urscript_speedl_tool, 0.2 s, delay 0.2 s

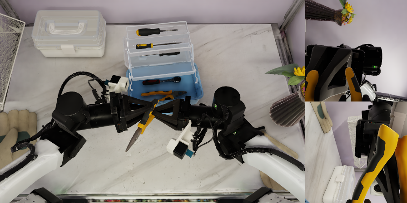R 13 614 239, -98 11 13, -10 -99 12, 12. L -9 574 237, 99 -1 17, -3 -99 17, 13. Camera 855, 0 91 41, 100 0 0

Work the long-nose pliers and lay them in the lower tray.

speedl(in_tool([0.024, -0.060, 0.005, -0.21, 0.00, 0.66]), a=5) # right
rq_move(255) # right
speedl(in_tool([-0.011, 0.028, -0.007, -0.27, -0.04, 0.30]), a=5) # left
rq_move(255) # left
